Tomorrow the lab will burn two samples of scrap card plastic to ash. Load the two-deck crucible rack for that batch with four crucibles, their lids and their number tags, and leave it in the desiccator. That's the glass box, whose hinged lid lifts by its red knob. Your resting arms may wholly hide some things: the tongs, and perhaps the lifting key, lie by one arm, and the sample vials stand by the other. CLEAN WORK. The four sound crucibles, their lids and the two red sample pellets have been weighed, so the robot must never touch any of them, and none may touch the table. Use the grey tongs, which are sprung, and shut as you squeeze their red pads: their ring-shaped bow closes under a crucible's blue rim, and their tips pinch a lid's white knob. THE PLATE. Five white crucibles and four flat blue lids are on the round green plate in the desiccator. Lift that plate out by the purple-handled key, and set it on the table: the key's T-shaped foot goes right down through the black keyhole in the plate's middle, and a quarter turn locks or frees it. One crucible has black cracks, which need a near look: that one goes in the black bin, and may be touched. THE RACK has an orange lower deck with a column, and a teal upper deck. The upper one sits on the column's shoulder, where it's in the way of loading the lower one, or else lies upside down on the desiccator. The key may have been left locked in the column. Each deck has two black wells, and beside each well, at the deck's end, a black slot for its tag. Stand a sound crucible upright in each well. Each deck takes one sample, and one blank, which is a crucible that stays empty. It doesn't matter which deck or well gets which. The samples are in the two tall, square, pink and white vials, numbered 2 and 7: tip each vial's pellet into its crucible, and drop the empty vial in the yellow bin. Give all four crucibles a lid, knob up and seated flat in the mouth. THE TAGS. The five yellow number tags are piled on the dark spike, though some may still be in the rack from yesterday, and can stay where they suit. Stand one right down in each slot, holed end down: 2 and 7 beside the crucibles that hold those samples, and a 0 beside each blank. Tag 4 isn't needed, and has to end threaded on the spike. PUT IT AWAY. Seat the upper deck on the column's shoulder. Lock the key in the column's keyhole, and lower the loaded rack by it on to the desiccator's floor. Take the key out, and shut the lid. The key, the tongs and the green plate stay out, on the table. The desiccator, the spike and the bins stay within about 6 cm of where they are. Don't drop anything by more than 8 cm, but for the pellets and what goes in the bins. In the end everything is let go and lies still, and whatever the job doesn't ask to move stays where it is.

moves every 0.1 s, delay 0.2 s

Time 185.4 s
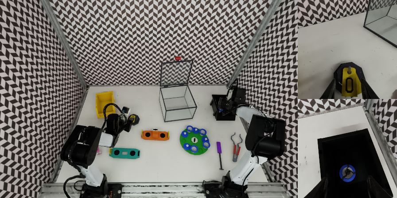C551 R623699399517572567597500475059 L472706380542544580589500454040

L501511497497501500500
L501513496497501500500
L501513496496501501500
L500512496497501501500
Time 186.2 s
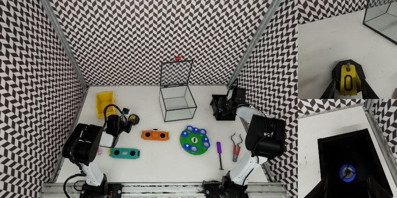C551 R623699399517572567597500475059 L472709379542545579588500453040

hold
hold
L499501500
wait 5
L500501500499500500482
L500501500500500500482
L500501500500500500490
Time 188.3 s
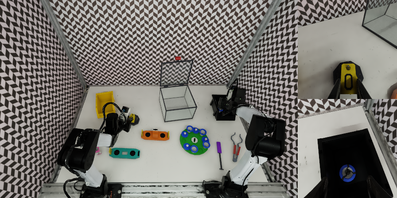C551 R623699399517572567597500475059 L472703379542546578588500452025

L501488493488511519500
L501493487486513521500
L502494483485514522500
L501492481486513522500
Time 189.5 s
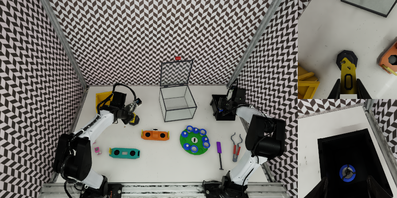C551 R623698399517572567597500475059 L475691374529584546559523422025

L500497465486512525500
L500497463486512525500
L499497462486511525500
L498498460486511525500
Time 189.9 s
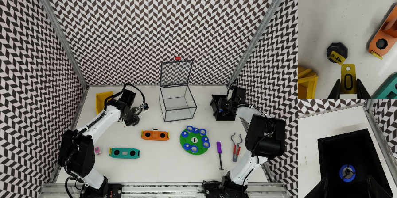C551 R623698399517572567597500475059 L478690366515594532542523412025

L498498458486511525500
L499499456486511525500
L500500454487511525500
L500503452487510525500
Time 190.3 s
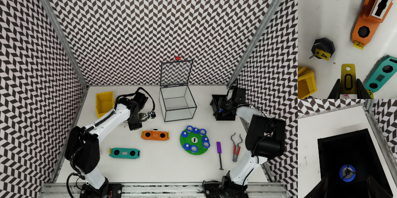C551 R623698399517572567597500475059 L482691356499598519524519405025

L500505452488509525500
L495501465492505519500
L495504468493504518500
L495506468494504517500
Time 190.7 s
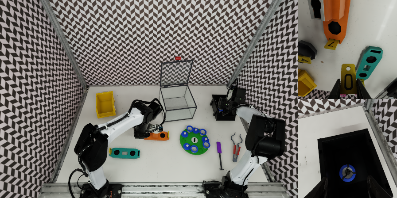C551 R623698399517572567597500475059 L486695343480598509506511401025

L496510467493504517500
L496515469493504516500
L491515477495501514500
L488514483496500512500
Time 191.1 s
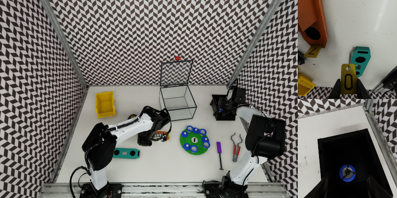C551 R623698399517572567597500475059 L489699335470595506498506400025

L489511487498500510500
L492507489499501508500
L493505490499501507500
L493504491499500507500
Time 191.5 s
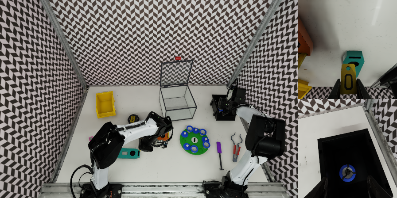C551 R623698399517572567597500475059 L489705330463593502496501400025

L492504492499500507500
L492504491499500507500
L492504491499501507500
L492501492499501507500
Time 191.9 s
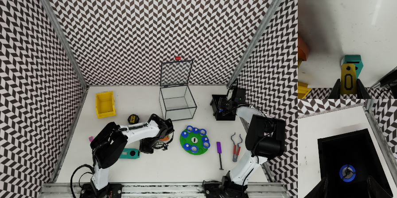C551 R623698399517572567597500475059 L489708329462592502495500400025

L491498493499500507500
L490496494499500506500
L490495494500500506500
L490495494500500506500
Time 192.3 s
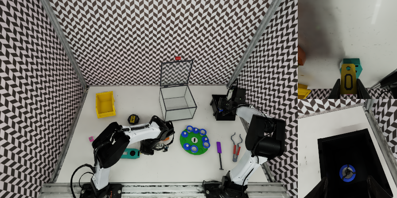C551 R623698399517572567597501475059 L490710329461592502495500400025

L490495494499500506500
L490494494499500506500
L491495495499500505500
L494496497499500504500
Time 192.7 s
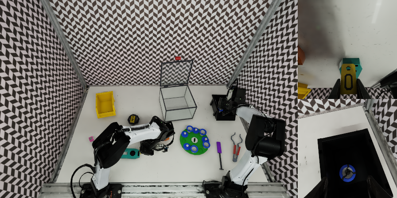C551 R623698399517572567597501475059 L489710328459591502494500400025

L497498498
hold
hold
hold
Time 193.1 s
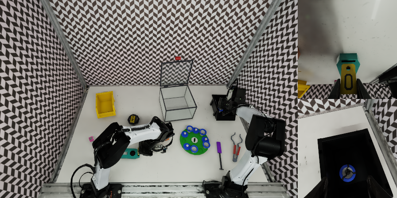C551 R623698399517572567597501475059 L487709327456590502495499400025

L502500501
L502500501
L502500501
L502500501
L502500501
L502500501
L502499501
L500501501
L498503500500501499500
L497503500
L497503500
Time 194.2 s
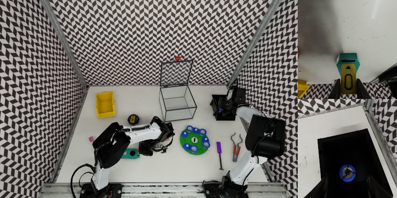C551 R623698399517572567597501475059 L487708327455589502495499400025

L497503500
L497503500
L497502499
L497501499
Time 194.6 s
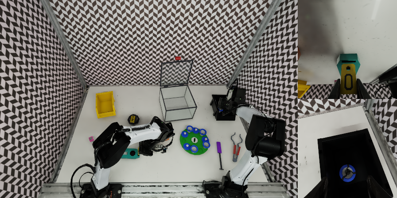C551 R623698399517572567597501475059 L487709327456590502495499400025

hold
hold
L501498501
L501498501
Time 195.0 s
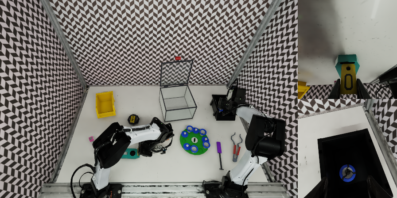C551 R623698399517572567597501475059 L487710327455589501494498400025

L500498501
L500500501
L501502501
L501503501
L500503501
L499503500
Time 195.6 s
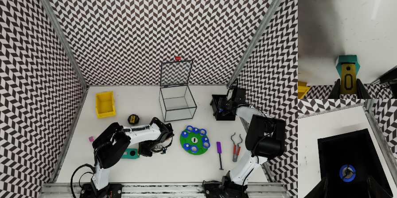C551 R623698399517572567597501475059 L487710327456590502493499400025

L499503500
L499503500
L498503501
L498503501
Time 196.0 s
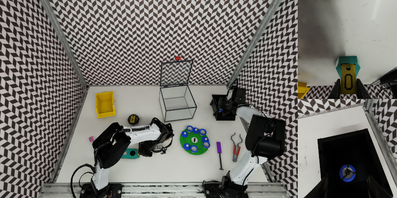C551 R623698399517572567597501475059 L487711327456590502493499400025

L498503501
L498503501
L497503501
L499502501
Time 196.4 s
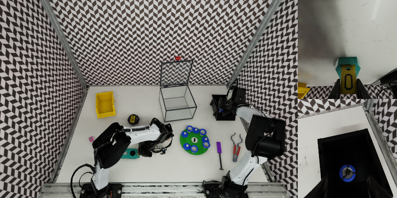C551 R623698399517572567597501475059 L486711327456590502493499400025

L500502501
hold
hold
hold
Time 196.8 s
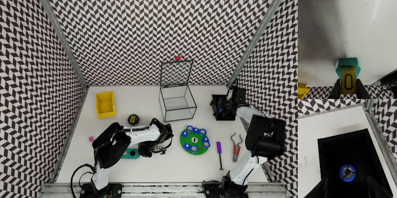C551 R623698399517572567597501475059 L486712327456590502493499400025

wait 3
L500503501
L500505501
L499504501
L499504500
L499504499
L499504499
L499504499
